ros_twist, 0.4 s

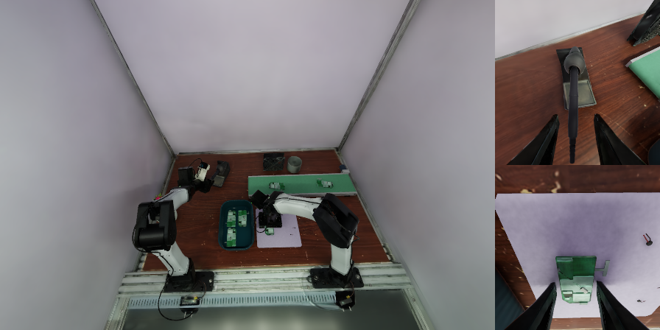R 228 -50 18, 0 0 -100, -1 -100 0, 51. L 457 267 101, 69 -34 -64, -44 -90 0, 47. Camera -106 35 898, 64 1 -77, -2 -100 -3

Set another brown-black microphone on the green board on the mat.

right_twist: {linear: {x: 0.009, y: -0.010, z: 0.044}, angular: {x: -0.01, y: 0.00, z: 0.05}}
right_gripper: {position: 0.051}
left_twist: {linear: {x: 0.000, y: 0.000, z: 0.000}, angular: {x: 0.00, y: 0.00, z: 0.00}}
left_gripper: {position: 0.048}
